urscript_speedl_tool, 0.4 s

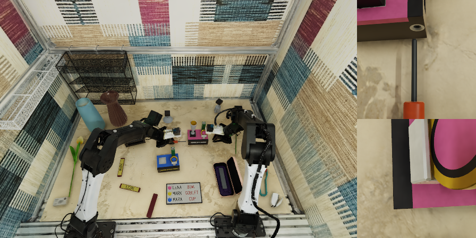R 190 853 534, -55 84 4, 4 -3 100, 10. L -44 856 527, 64 76 12, 2 14 -99, 13. Camera 887, -1 78 62, 100 1 0

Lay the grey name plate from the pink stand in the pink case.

speedl(in_tool([-0.014, 0.004, 0.018, 0.08, 0.03, -0.02]), a=5) # right
rq_move(225) # right
speedl(in_tool([0.000, 0.000, 0.000, 0.00, 0.00, 0.00]), a=5) # left
rq_move(255) # left
